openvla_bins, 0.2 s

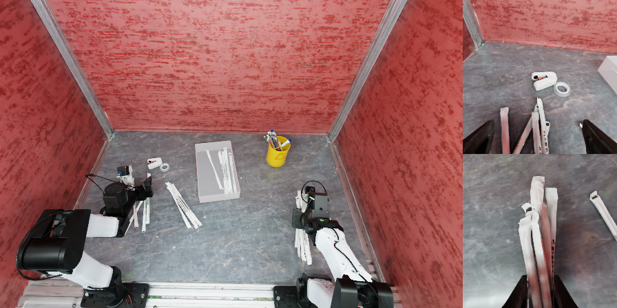R 264 235 888, 4 11 99, 99 11 -6, 24. L -369 104 938, -1 -51 86, 100 -6 -3, 89. Camera 894, 1 -63 -78

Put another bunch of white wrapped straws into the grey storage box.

128 128 128 128 128 128 62 128 128 128 128 128 128 255
